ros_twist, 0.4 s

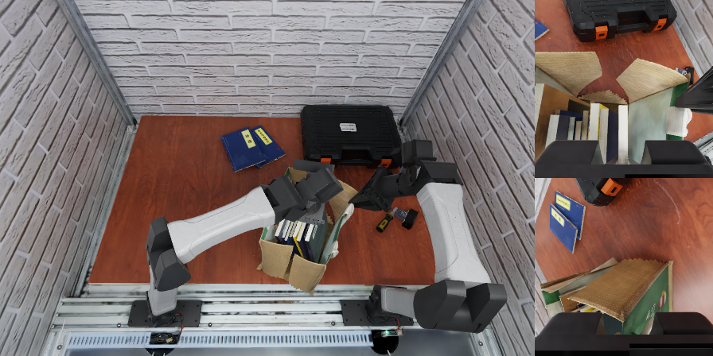R 244 -220 232, 34 45 -83, -47 -68 -56, 11. L 208 -114 219, 46 -40 -79, -36 -90 25, 9. Camera -118 25 928, 54 -1 -84, -1 -100 1

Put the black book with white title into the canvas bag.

right_twist: {linear: {x: 0.000, y: 0.000, z: 0.000}, angular: {x: 0.00, y: 0.00, z: 0.00}}
right_gripper: {position: 0.000}
left_twist: {linear: {x: -0.001, y: -0.002, z: -0.003}, angular: {x: 0.00, y: 0.00, z: 0.01}}
left_gripper: {position: 0.000}
